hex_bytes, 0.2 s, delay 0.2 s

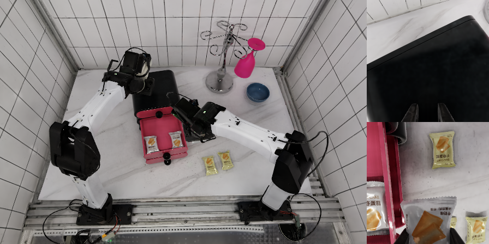R 60 740 379, 0 95 32, 99 -4 14, 39. L -142 684 574, 18 78 60, 96 0 -28, 22. Camera 884, 1 86 50, 100 -1 0

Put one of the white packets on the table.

75985C9E37F68228009A18028068017E6807800C40
